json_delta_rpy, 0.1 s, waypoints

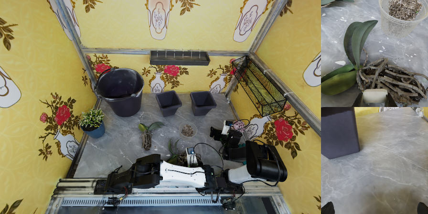R 332 -353 64, 91 -4 -41, -11 -98 -15, 93. L 109 -99 112, 76 10 -64, 15 -99 3, 25. Camera -141 67 857, 65 -2 -76, -1 -100 2

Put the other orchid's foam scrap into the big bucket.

{"right": {"position": {"x": 0.1, "y": 0.0, "z": 0.2}}, "left": {"position": {"x": -1.5, "y": 0.4, "z": 2.0}, "rotation": {"roll": 0.3, "pitch": 0.1, "yaw": -0.4}, "grip": 0.25}}
